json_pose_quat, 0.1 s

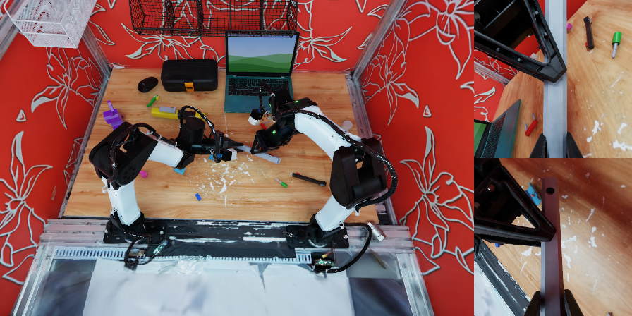R 263 -94 117, -10 55 -83, 46 -71 -53, 19. L 290 -39 88, 13 -96 -26, -70 10 -71, 19. Camera -154 -33 869, 46 0 -89, 2 -100 1
{"right": {"position": [0.263, -0.094, 0.117], "rotation": [0.294, -0.925, -0.239, -0.021], "gripper": 0.019}, "left": {"position": [0.290, -0.039, 0.088], "rotation": [0.185, 0.339, -0.717, 0.580], "gripper": 0.019}}

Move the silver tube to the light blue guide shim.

{"right": {"position": [0.262, -0.092, 0.118], "rotation": [0.302, -0.922, -0.242, -0.019], "gripper": 0.013}, "left": {"rotation": [0.186, 0.339, -0.717, 0.580], "gripper": 0.013}}
